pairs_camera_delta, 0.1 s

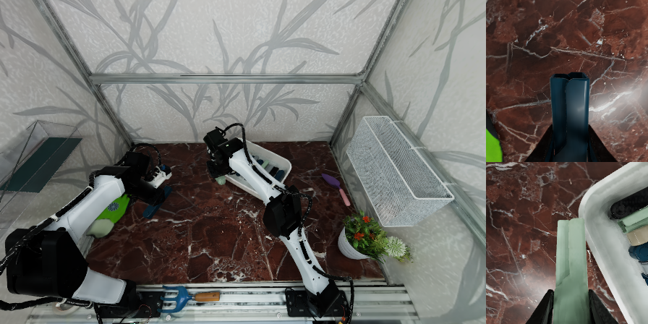R -109 44 820, -30 34 89, 87 -27 40, 31. L -330 144 764, 11 43 90, 89 36 -27, 30. Camera 795, 0 -64 -77

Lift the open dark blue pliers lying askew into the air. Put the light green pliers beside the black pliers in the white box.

R: position x=+32 y=-29 z=+24 rotation rx=+2.3 ry=-17.8 rz=-6.6 grip=-5 | L: position x=+43 y=+9 z=-23 rotation rx=+8.0 ry=+4.5 rz=-1.7 grip=-7
